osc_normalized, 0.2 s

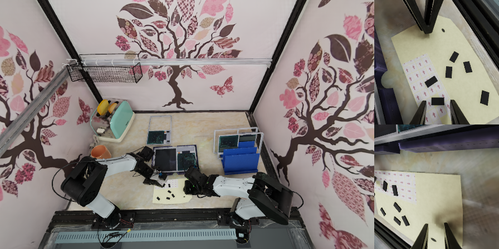R 135 -52 20, 15 50 -85, 8 -87 -49, 19. L 169 81 33, -26 -61 -75, -92 39 0, 29. Camera -127 -62 892, 64 0 -77, -2 -100 -1

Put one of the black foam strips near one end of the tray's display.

[0.002, 0.000, -0.003, 0.000, 0.000, 0.000, 0.60, 0.003, 0.001, -0.028, 0.000, 0.000, 0.000, 0.37]
